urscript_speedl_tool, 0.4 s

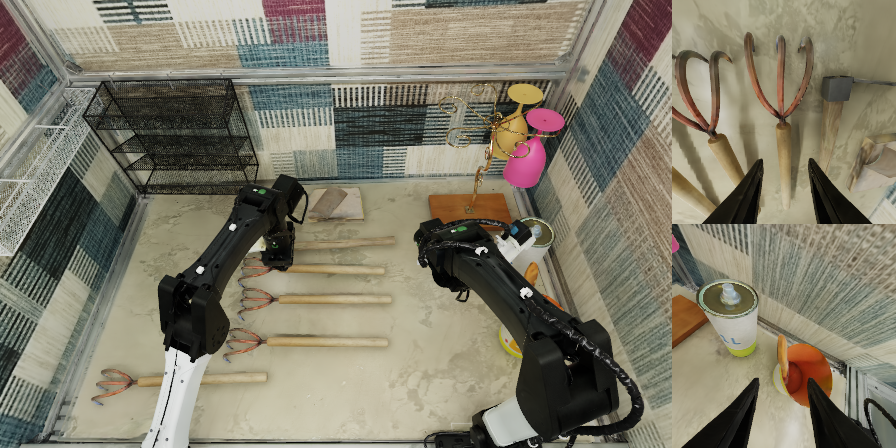R 309 703 380, 82 54 19, 38 -27 -88, 51. L -172 814 514, -3 99 10, 0 -10 99, 45. Camera 906, -4 80 60, 100 5 0

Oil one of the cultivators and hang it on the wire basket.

speedl(in_tool([0.003, -0.004, 0.126, -0.14, -0.04, 0.01]), a=5) # right
rq_move(115) # right
speedl(in_tool([-0.002, -0.009, 0.108, 0.01, 0.01, -0.03]), a=5) # left
rq_move(132) # left
